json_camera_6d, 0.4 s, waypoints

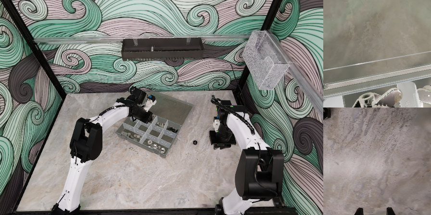R 255 180 844, 1 65 76, 100 1 -2, 25. L -68 62 1045, 40 31 86, 79 37 -50, 19. Camera 881, -2 -65 -76
{"right": {"position": [0.255, 0.180, 0.844], "rotation": [0.016, -0.758, 0.653, 1.000, 0.006, -0.017], "gripper": 0.025}, "left": {"position": [-0.068, 0.062, 1.045], "rotation": [0.468, -0.879, 0.095, 0.787, 0.366, -0.496], "gripper": 0.019}}

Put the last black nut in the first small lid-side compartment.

{"right": {"position": [0.255, 0.181, 0.844], "rotation": [0.016, -0.758, 0.652, 1.000, 0.006, -0.017], "gripper": 0.024}, "left": {"position": [-0.066, 0.057, 1.044], "rotation": [0.462, -0.883, 0.077, 0.785, 0.367, -0.499], "gripper": 0.034}}
